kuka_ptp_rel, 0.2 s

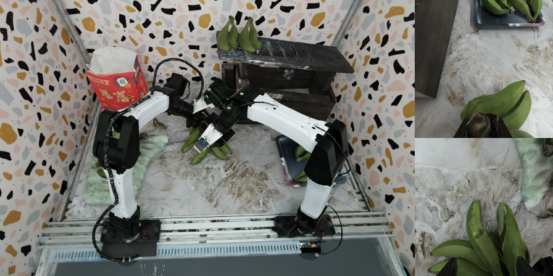R joints 45 105 98 -63 -18 -93, 256 32 194, 1 46 -89, 62 69 37, 55. L joints -22 113 89 -41 50 55, 365 17 163, -4 -82 -58, -100 1 4, 24. Camera -179 46 851, 56 -2 -83, -3 -100 0

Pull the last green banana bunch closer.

R: GRIP(54.1)
L: PTP_REL {A1 0.04, A2 0.53, A3 -0.84, A4 -0.41, A5 -1.08, A6 -0.21}
L: GRIP(13.5)
